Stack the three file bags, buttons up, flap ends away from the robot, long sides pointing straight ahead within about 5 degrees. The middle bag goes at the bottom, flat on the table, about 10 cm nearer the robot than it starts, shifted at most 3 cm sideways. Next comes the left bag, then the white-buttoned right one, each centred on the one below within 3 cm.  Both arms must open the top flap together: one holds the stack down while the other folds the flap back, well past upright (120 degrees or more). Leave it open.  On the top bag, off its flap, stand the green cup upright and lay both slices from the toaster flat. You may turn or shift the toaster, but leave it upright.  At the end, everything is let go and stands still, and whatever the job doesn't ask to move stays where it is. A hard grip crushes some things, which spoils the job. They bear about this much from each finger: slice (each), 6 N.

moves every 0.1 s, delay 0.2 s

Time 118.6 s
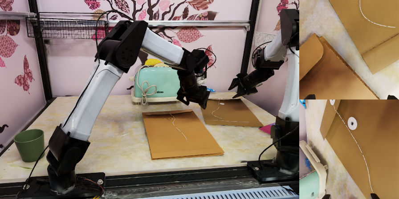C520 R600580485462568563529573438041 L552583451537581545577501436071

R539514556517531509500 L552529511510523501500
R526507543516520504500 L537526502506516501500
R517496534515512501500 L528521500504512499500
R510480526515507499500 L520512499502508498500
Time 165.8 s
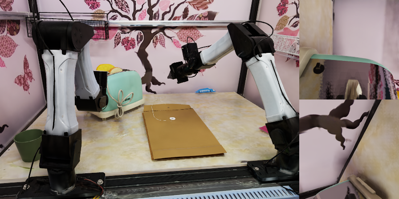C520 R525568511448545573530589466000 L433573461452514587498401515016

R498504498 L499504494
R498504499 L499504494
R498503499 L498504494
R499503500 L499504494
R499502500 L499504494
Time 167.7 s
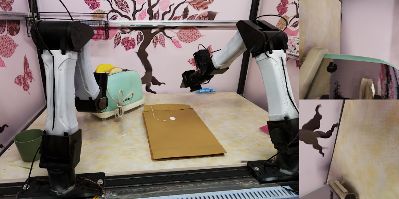C520 R543577502455554571531584456000 L434577458452519586498402520045

R558477483511511494500 L499436496507532536500
R545479489509509495500 L500432508507541546500
R533479494509507496500 L509431510506547551500
R518480500508504497500 L519435511504552555500
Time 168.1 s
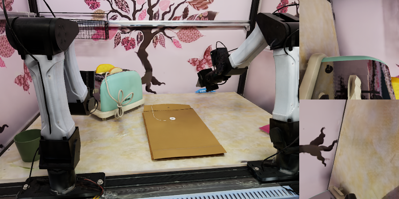C520 R561574493466552578530585457000 L429569449464514592519404522045

R510483502507502498500 L524435514504554557500
R507484503506502498500 L530440522505556558500
R508484503506502498500 L533451525504556558500
R508485503506502498500 L536466535503555557500
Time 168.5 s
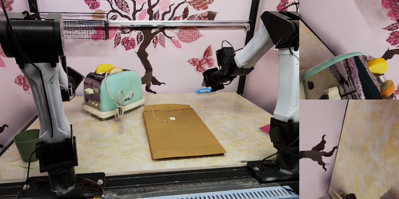C520 R566573492469551580530586458000 L426556452495509599559420511045

R507485503506502499500 L535481541502553556500
R506486503505502499500 L531490539502547550500
R504490502504501499500 L528495534503542545500
R502495501 L525498520503534534500
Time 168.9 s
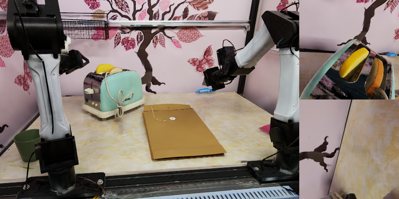C520 R567571492470549582530586460000 L431542468541523588588464469045

L519499511504526526500
L512499500504517516500
L507495499506511510500
L505489500508507506500
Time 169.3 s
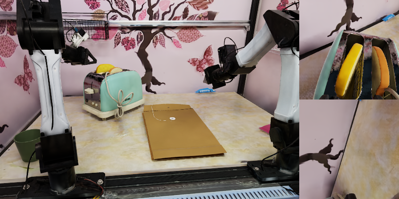C520 R568568493471546584531587462000 L436543477555540573582488444045

L503485505509505504500
L502482507510505503500
L502481508510504503500
L502482507510504502500
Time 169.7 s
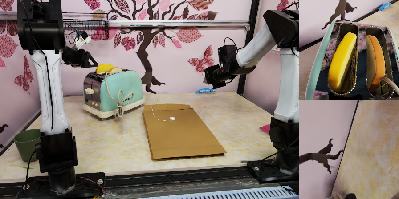C520 R568569492471546584531587462000 L438546475557546568579490439045

L501487506507503502500
L501492504505502501500
L500495503
hold
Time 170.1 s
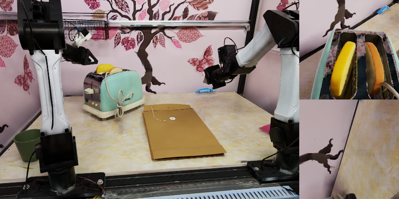C520 R568569492471546584531587462000 L438542476559543569577497436045

hold
L500502500
L500502500
L500502500
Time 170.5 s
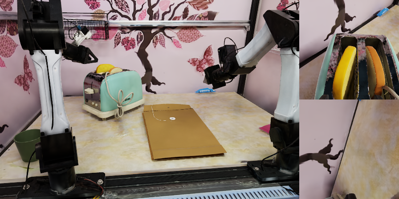C520 R568569492471546584531587462000 L438541477559541569577499436045

L499502500
L500502499
L499502499
L500502499
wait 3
L500502499
hold
hold
L502504504499501500490
L505505509499502500490
L512509522500507500495
L517510534500511500500
L520511536502512500500
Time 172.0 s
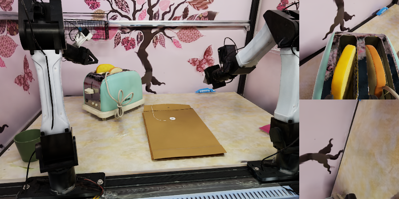C520 R568569492471546584531587462000 L439542477560542569576498435036

L521513530501511500500
L518513517501508500500
L514509512502505500500
L510506507503503500500
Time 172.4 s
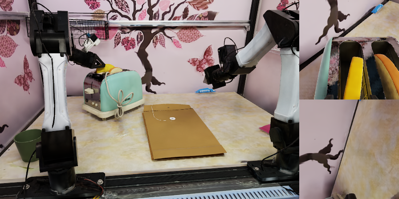C520 R568569492471546584531587462000 L445550490567543561569496428036

L507505507503502500500
L504506505
L502506504
L501505502
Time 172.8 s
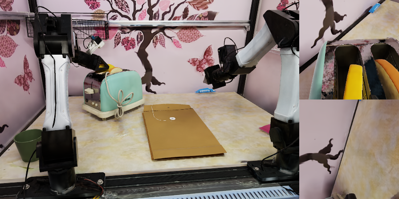C520 R568569492471546584531587462000 L448551492568542560567498425036

L500504502
L500503501
L500503501
L500503501
hold
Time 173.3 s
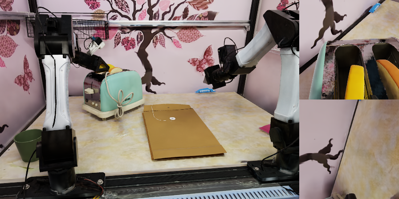C520 R568569492471546584531587462000 L449552492568542560566498425036

hold
L500501500500500500495
L500501500500499500495
L500501500500499500495
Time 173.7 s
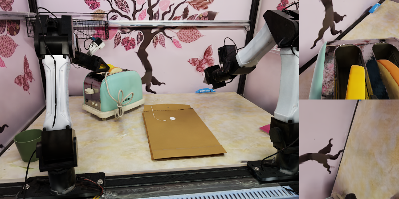C520 R568569492471546584531587462000 L449553493569541560566498425035

L500501499499500500495
L500501499499500500495
L500501498499500500495
L500501499499500500495
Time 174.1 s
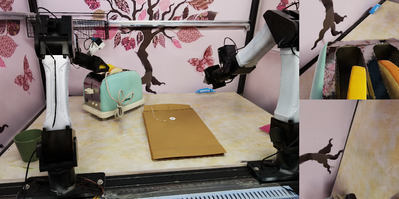C520 R568569492471546584531587462000 L449553493569541560566499425027

L500501499499500500495
L500501499499500500495
L500500500500500501495
L499499500500499501495
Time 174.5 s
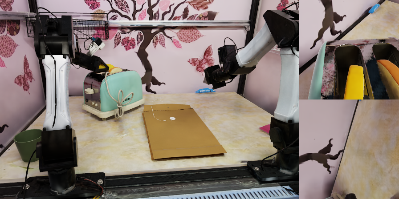C520 R568569492471546584531587462000 L449553493569541559566498425020

L499499501501499501495
L499499501501499501495
hold
hold
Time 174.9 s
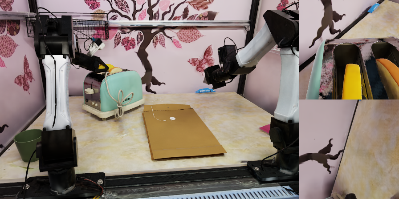C520 R568569492471546584531587462000 L449553492569542559566497425014

L499498501
L499498501
hold
hold
